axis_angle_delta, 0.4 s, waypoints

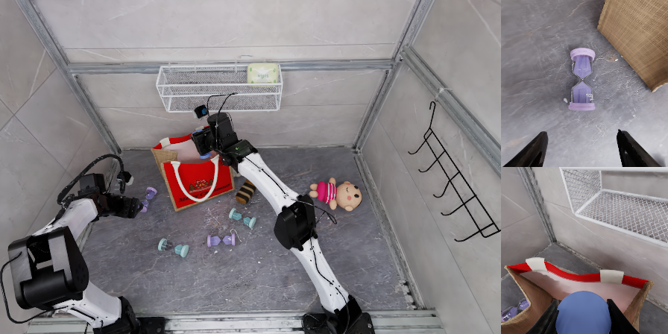R 549 122 282, 70 62 -36, 64 -76 -9, 43. L 382 380 98, 53 -14 -83, -24 -97 1, 66. Camera -110 -51 897, 64 -1 -77, -2 -100 -1

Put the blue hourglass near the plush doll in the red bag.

right position: 0.5 0.0 -1.5; rotation: -0.67 0.58 0.46 1.3; gripper: 0.0
left position: 0.1 0.0 0.0; rotation: -0.22 -0.74 0.64 0.8; gripper: 6.6
